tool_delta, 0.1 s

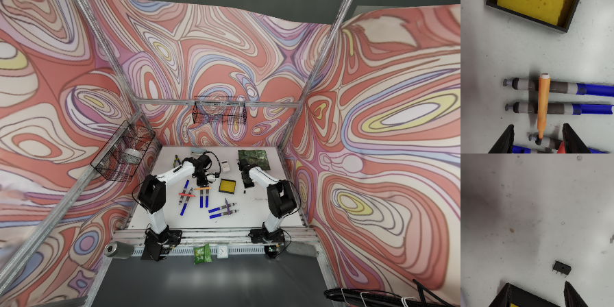R 147 844 451, 12 97 19, 20 16 -97, 51. L -155 821 440, 11 99 6, 15 4 -99, 46. Camera 921, 2 75 66, 100 -3 0

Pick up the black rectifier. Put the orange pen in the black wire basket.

R482532501477486527499 L492512499493494504499
